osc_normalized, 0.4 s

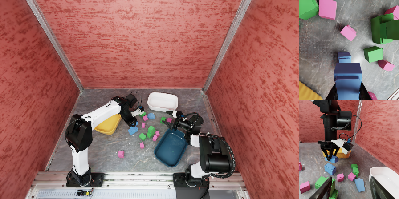R 314 -166 202, 42 91 -1, 90 -42 15, 62. L 317 50 107, -2 -23 -97, -78 -60 16, 31. Camera -114 -64 906, 63 0 -78, 0 -100 0

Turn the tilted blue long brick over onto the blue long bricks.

[-0.006, 0.001, 0.005, 0.000, -0.008, 0.001, -0.29, 0.013, -0.003, -0.086, 0.131, -0.045, -0.042, 1.00]
